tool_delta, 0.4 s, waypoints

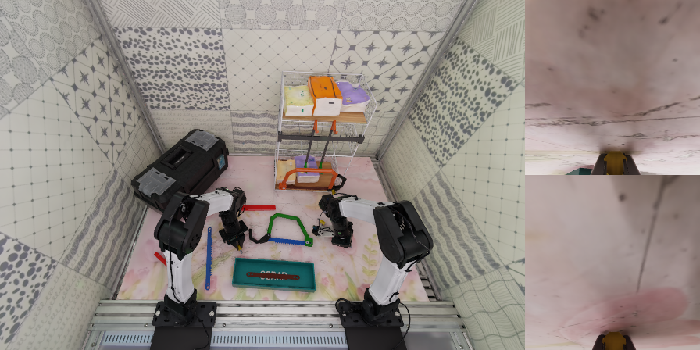R 344 879 361, 37 92 -15, 36 1 93, 13. L -85 879 349, 20 91 -36, 87 0 49, 13. Camera 894, 1 78 63, 100 -1 0

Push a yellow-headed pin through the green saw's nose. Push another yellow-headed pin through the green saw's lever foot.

R495500489499499500487 L495500488500500500487
